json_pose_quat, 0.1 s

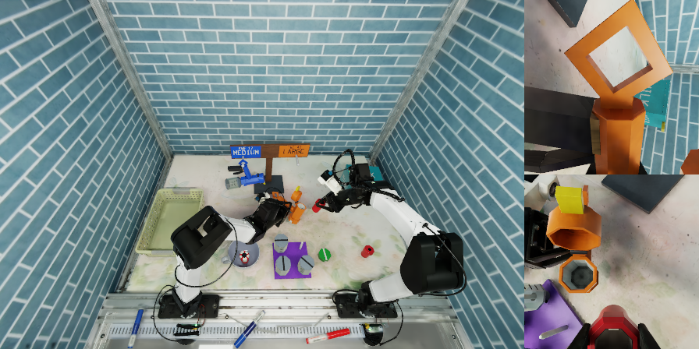R 332 -178 165, 29 61 -74, 70 -66 -27, 35. L 356 -57 98, 68 -62 -39, 24 -32 92, 23. Camera -128 61 883, 64 -1 -77, 0 -100 1
{"right": {"position": [0.332, -0.178, 0.165], "rotation": [0.251, -0.875, -0.324, -0.258], "gripper": 0.035}, "left": {"position": [0.356, -0.057, 0.098], "rotation": [0.496, 0.776, 0.309, 0.239], "gripper": 0.023}}

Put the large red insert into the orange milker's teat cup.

{"right": {"position": [0.342, -0.155, 0.194], "rotation": [0.296, -0.863, -0.301, -0.278], "gripper": 0.000}, "left": {"position": [0.357, -0.059, 0.103], "rotation": [0.502, 0.769, 0.308, 0.247], "gripper": 0.000}}
